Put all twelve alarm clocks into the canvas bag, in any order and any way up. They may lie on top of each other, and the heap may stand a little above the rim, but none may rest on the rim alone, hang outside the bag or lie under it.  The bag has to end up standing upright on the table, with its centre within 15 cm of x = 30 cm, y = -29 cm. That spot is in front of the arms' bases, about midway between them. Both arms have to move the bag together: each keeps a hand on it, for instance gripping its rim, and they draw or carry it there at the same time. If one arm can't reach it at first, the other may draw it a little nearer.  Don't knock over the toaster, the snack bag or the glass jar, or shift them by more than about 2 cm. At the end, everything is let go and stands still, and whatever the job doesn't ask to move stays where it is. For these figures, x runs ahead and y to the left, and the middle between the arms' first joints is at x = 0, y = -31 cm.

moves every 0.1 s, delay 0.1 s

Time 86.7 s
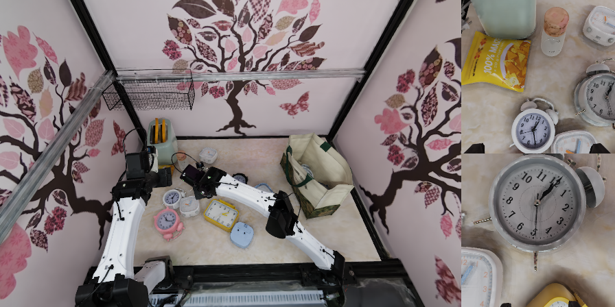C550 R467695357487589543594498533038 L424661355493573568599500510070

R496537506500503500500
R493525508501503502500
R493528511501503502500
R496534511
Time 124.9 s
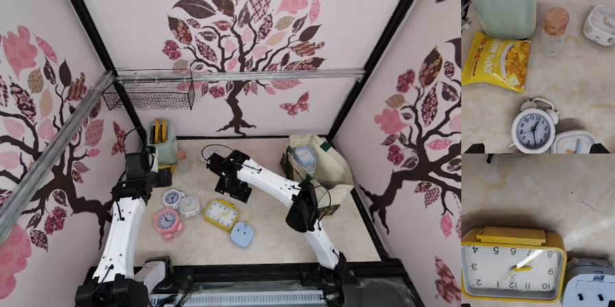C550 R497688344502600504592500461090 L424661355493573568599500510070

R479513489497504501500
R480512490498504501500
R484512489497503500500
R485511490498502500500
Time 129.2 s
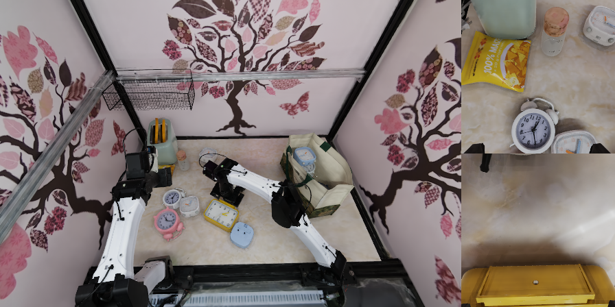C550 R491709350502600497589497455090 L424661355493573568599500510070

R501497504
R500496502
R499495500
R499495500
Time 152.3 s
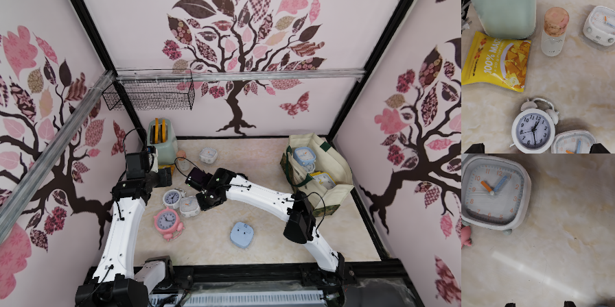C550 R471686337478595521588510547033 L424661355493573568599500510070

R471521499502501503500
R473520499502501502500
R475519500503501502500
R480519499
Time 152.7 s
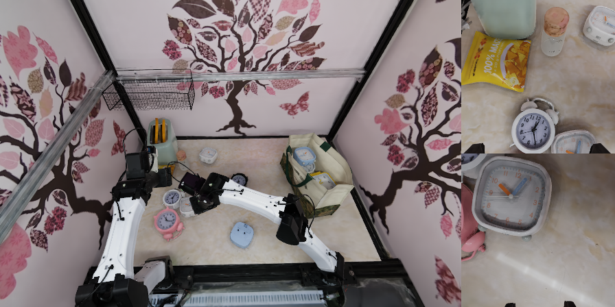C550 R465689335476595521587512547033 L424661355493573568599500510070

R484519499
R483518500
R483519500501500501500
R484520499
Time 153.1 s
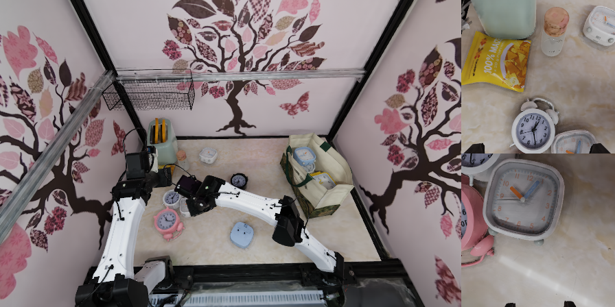C550 R462690334475594522587513547033 L424661355493573568599500510070

R487519500
R488517500
R491516500
R491515500
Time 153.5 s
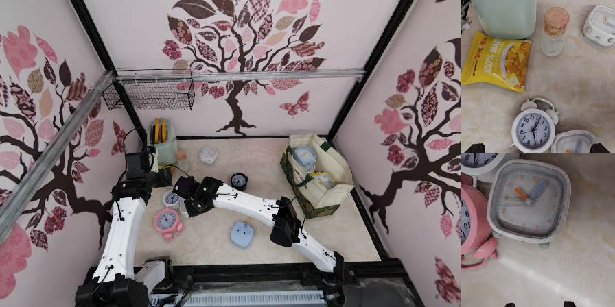C550 R460691333475594522587513547033 L424661355493573568599500510070

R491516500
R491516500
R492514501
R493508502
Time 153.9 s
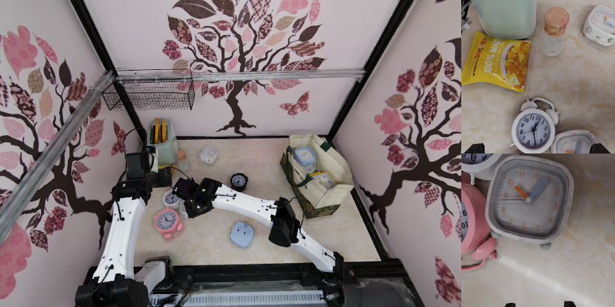C550 R460694333476595521587512547033 L424661355493573568599500510070

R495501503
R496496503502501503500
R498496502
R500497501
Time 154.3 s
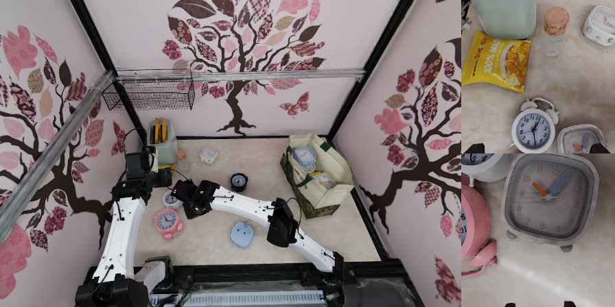C550 R458696333475594522587512547033 L424661355493573568599500510070

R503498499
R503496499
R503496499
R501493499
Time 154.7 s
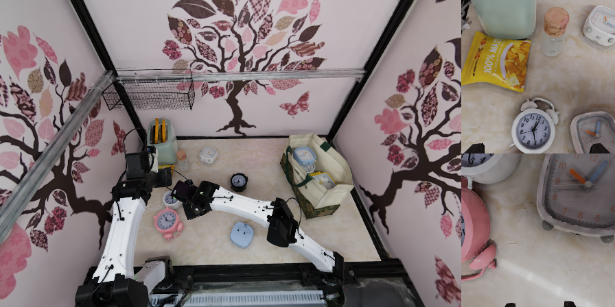C550 R458697334475594523588512547033 L424661355493573568599500510070

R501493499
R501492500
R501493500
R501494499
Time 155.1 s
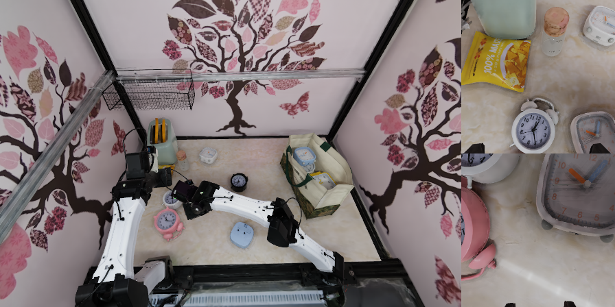C550 R458697334475594523588512547033 L424661355493573568599500510070

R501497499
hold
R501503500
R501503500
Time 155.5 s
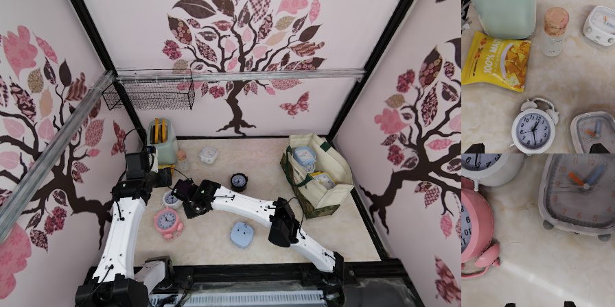C550 R458695334474594523587513547033 L424661355493573568599500510070

R501503500
R501503500
R503506505500504499540
R505509511500508499540
R507518521500514499538
R509527529500518499517
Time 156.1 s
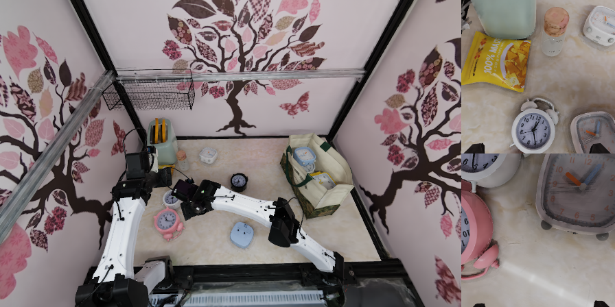C550 R458695334474594524588513545072 L424661355493573568599500510070

R507539532499516498509
R505548533499514498500
R503548525499509498500
R500546518500505498500
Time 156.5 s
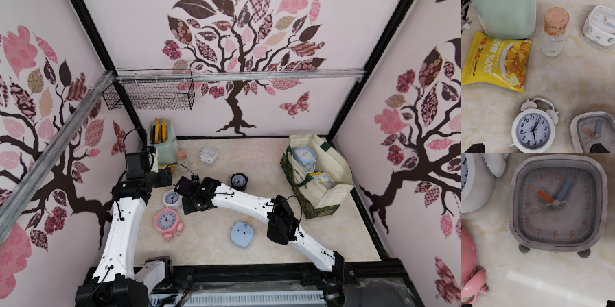C550 R460700341478594527594513531088 L424661355493573568599500510070

R497539514500503499500
R494535514
R497532512
R499532512
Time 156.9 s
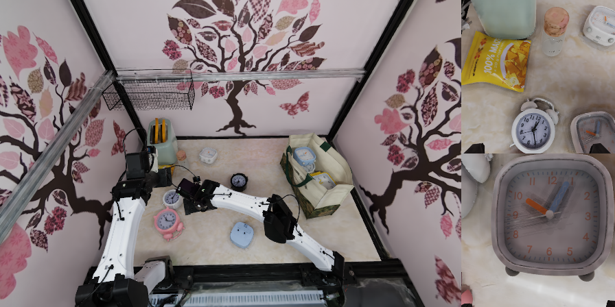C550 R459706343478594528595514529088 L424661355493573568599500510070

R501531512
R501532512
R502533511499501497500
R502533511499501497500
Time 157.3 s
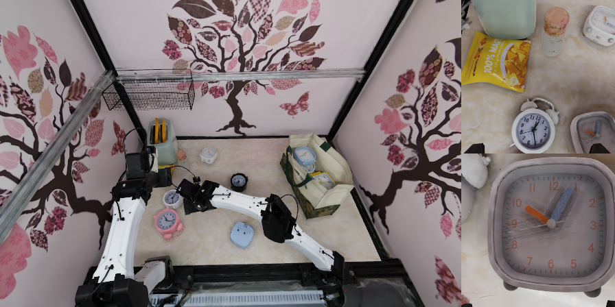C550 R459709344477593528595514529088 L424661355493573568599500510070

R502533510499501497500
R502530510
R502526509
R502524508
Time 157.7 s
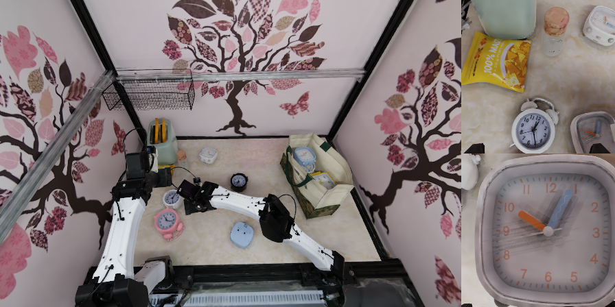C550 R458712345478593528595514528088 L424661355493573568599500510070

R503523507
R503523507
R504523507
R503524507
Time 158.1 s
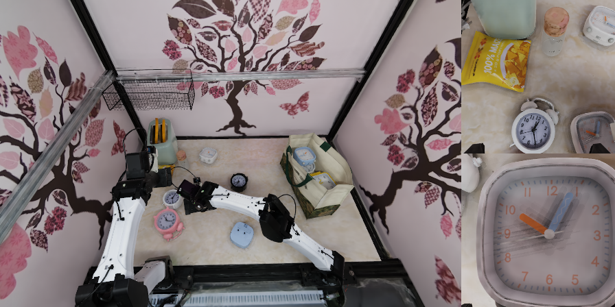C550 R458712345478593528595514528088 L424661355493573568599500510070

R503521506
R502513503
R500502501
R497495500
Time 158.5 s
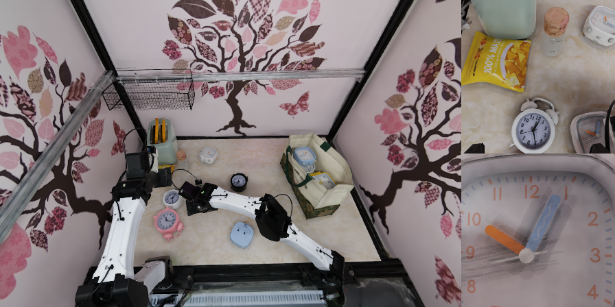C550 R460719347481594527596511527088 L424661355493573568599500510070

R498495499
R499495499
R499495499
R499496499
R499496499
R500496499
R500496500
R500496500
R500496500
R500496500
R500496500
R500496500
R500496500
R500496500
R500496499
R500496500501500501460
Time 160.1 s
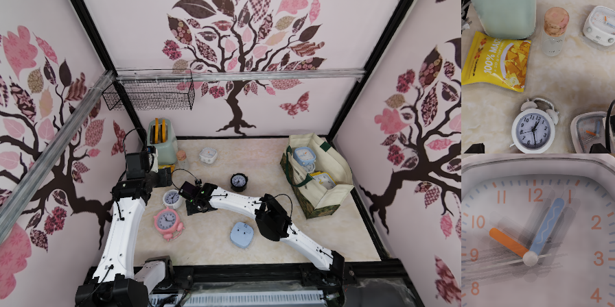C550 R459719347481594527595512528088 L424661355493573568599500510070

R500497500500500501460
R499497501501500501472
R497497501501500501476
R497498501501500501476
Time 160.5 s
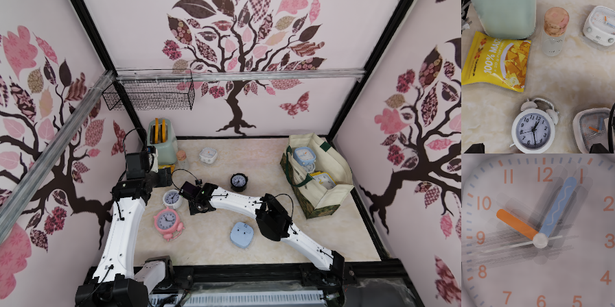C550 R460719347481594527595511528068 L424661355493573568599500510070

R498498502501500501476
R498498502
R498498502
R498498501
R498498502
R498498501
R499498501
R499498501
